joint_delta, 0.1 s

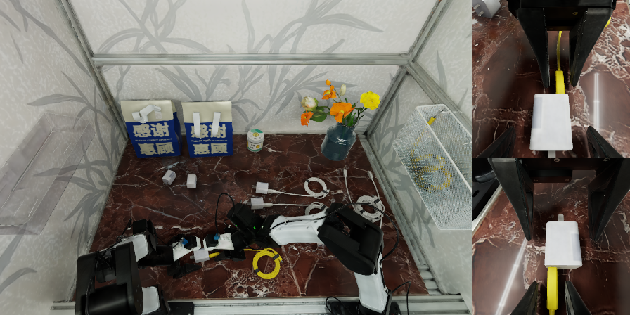R joints 58 118 65 1 -33 -35, 174 145 21, -19 73 -65, 97 24 -1, 28. L joints 18 79 20 -35 53 94, 168 214 21, 19 -78 -60, -97 -24 1, 72. Camera -111 84 875, 63 -1 -77, 0 -100 1

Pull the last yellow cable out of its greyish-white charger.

R500500500500500500472 L500499499501500500460
